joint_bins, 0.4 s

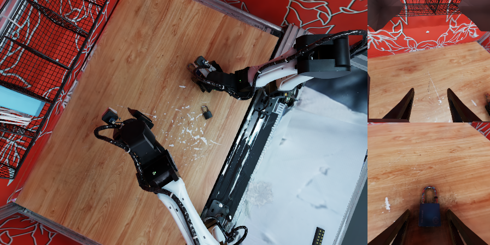R joints 26 87 19 20 28 27, 309 -241 14, 74 -17 -65, -22 -98 1, 69. L joints -32 100 83 -19 -12 -12, 447 61 221, 78 -24 -58, -26 -96 5, 64. Camera 251 39 872, 3 -7 -100, -90 -43 0

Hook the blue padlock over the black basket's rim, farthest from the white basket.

128 128 128 128 128 128 199 110 129 111 142 124 124 183
